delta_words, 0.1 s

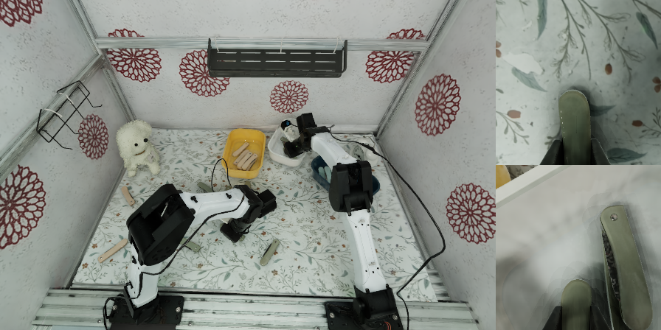R 169 761 701, -28 84 47, 86 0 51, 24. L -63 776 344, -28 95 15, 57 4 82, 22. Camera 792, -1 77 63, 100 1 0

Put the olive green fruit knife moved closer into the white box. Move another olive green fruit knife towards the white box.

R left 15 up 18 away 20 tipaway 6 ccw 2 tipleft 4 close 11 L right 7 away 8 tipaway 2 cw 1 close 10
